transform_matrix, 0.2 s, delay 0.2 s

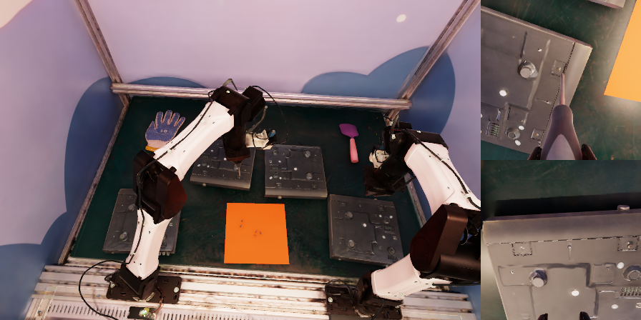R 285 -340 142, 0 0 -100, -12 -99 0, 20. L 356 69 179, 7 -4 -100, -97 -24 -6, 26. Camera -92 43 851, 55 2 -84, 6 -100 2
right matrix: 0.993 -0.120 0.000 0.285 -0.120 -0.993 -0.004 -0.340 0.001 0.004 -1.000 0.142; gripper: 0.020
left matrix: 0.240 -0.968 0.070 0.356 -0.969 -0.243 -0.042 0.069 0.058 -0.058 -0.997 0.179; gripper: 0.026

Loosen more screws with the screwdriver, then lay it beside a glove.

right matrix: 0.993 -0.120 0.001 0.285 -0.120 -0.993 -0.004 -0.340 0.001 0.004 -1.000 0.142
left matrix: 0.242 -0.968 0.062 0.361 -0.969 -0.244 -0.038 0.071 0.052 -0.051 -0.997 0.167; gripper: 0.000
